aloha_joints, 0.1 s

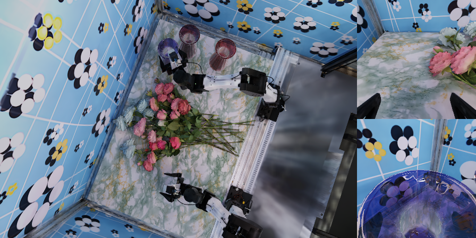R joints 14 127 88 25 54 12, 589 -303 177, 74 -66 -14, -67 -75 0, 92. L joints -4 90 19 50 -13 -2, 381 311 84, 92 15 -35, 14 -99 -6, 93. Camera 405 40 1210, 2 -6 -100, -93 -36 0
[-0.078, 1.566, 0.336, 0.867, -0.231, -0.028, 1.00, 0.240, 2.215, 1.531, 0.431, 0.949, 0.208, 0.99]

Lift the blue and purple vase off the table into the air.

[-0.078, 1.566, 0.336, 0.867, -0.231, -0.028, 1.00, 0.231, 2.216, 1.527, 0.442, 0.924, 0.188, 0.90]
